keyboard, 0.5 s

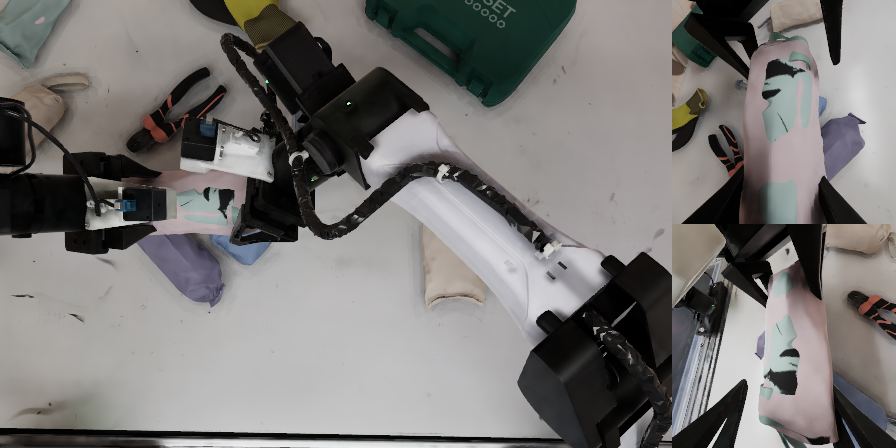R -104 611 152, -67 71 -24, -1 32 95, 76. L -207 621 159, 62 75 21, 0 27 -96, 50. Camera 737, 0 98 21, 100 0 0

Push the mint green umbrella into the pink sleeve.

R> d52 r8 w1 L> a37 w7 k1 q3 x39
